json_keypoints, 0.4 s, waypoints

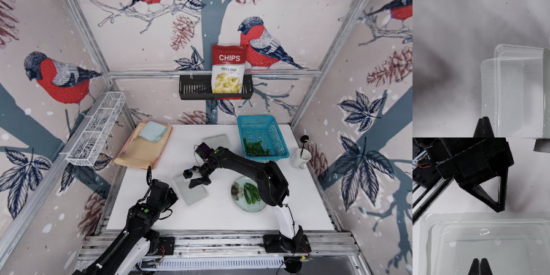R 233 128 115, -41 65 -64, 87 49 -6, 0. L 209 220 64, 59 -24 -77, 40 -74 54, 0. Camera -107 60 898, 64 -1 -77, -2 -100 0
{"right": {"points": [282.6, 49.9, 191.4, 224.6, 122.9, 115.2, 242.0, 132.8, 114.1]}, "left": {"points": [138.6, 249.3, 156.9, 213.3, 212.6, 69.8, 205.2, 227.4, 59.0]}}

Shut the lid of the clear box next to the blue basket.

{"right": {"points": [282.5, 59.6, 162.2, 229.8, 135.1, 84.5, 247.4, 144.5, 84.2]}, "left": {"points": [129.4, 255.6, 143.6, 196.6, 218.5, 50.8, 188.4, 233.8, 40.9]}}
